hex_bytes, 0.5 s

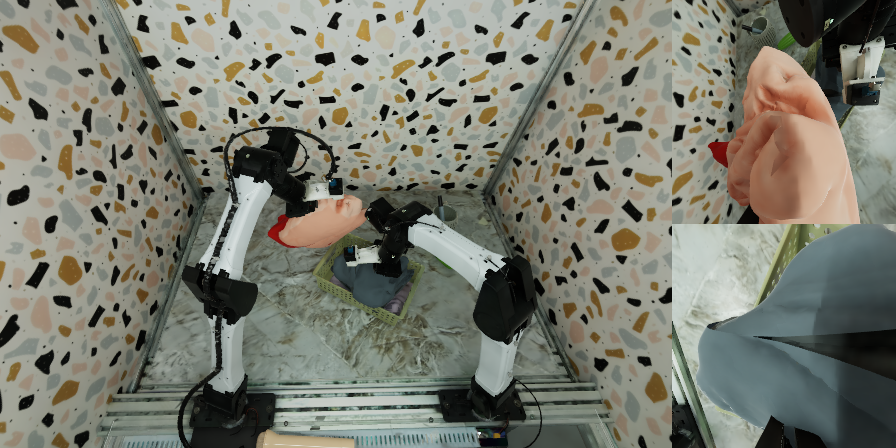R 120 740 432, -19 98 -2, 3 2 100, 5. L -42 571 526, 52 81 26, 1 31 -95, 12. Camera 875, 0 77 64, 100 0 0

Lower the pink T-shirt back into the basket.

7D87E988E72A815800FFF800800800800800800FFF
